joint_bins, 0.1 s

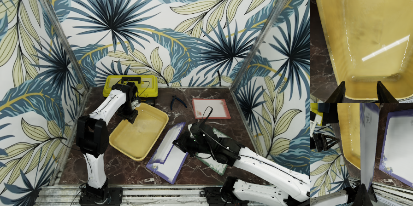R joints 51 58 49 -31 -6 84, 186 -46 212, 38 65 -66, -34 -56 -75, 0. L joints -18 112 101 -79 0 13, 356 193 137, -2 0 -100, -51 -86 1, 47. Camera -112 55 883, 62 -1 -78, -1 -100 1

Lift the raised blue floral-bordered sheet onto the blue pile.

128 129 119 137 128 128 0 128 128 128 128 128 128 139
